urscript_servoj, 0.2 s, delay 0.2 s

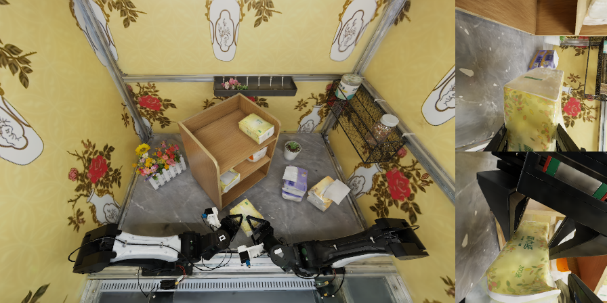R joints 94 60 17 18 54 -70, 116 -27 156, 76 60 -24, 19 14 97, 73. L joints -84 59 22 8 -36 -107, 134 18 145, 67 -63 -40, 28 -29 92, 43. Camera -128 58 902, 63 0 -77, -1 -100 -1
servoj([1.6472, 1.0410, 0.3015, 0.3190, 0.9359, -1.2153]) # right
rq_move(46) # right
servoj([-1.4692, 1.0291, 0.3890, 0.1322, -0.6263, -1.8701]) # left
rq_move(132) # left

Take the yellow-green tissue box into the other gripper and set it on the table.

servoj([1.8139, 0.9256, 0.3173, 0.0227, 1.0856, -1.0585]) # right
rq_move(1) # right
servoj([-1.4711, 1.0219, 0.3861, 0.1441, -0.6387, -1.8745]) # left
rq_move(255) # left
